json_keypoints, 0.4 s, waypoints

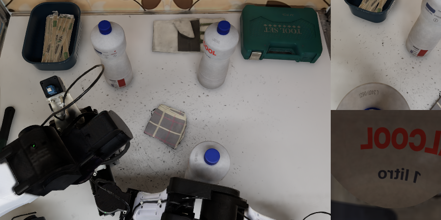R 244 198 131, 93 36 11, 36 -93 4, 77. L 240 185 273, 72 25 -65, 38 -92 7, 30. Camera -1 -2 854, 40 1 -92, 0 -100 -1
{"right": {"points": [133.1, 155.0, 118.1, 226.8, 243.5, 129.3, 261.6, 153.0, 132.9]}, "left": {"points": [153.6, 155.3, 350.9, 249.4, 161.8, 274.7, 230.7, 207.9, 271.5]}}

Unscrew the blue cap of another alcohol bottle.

{"right": {"points": [129.0, 160.2, 119.1, 224.1, 241.7, 135.7, 253.9, 168.0, 137.0]}, "left": {"points": [145.9, 152.4, 357.6, 246.0, 179.3, 294.9, 231.3, 209.7, 293.5]}}
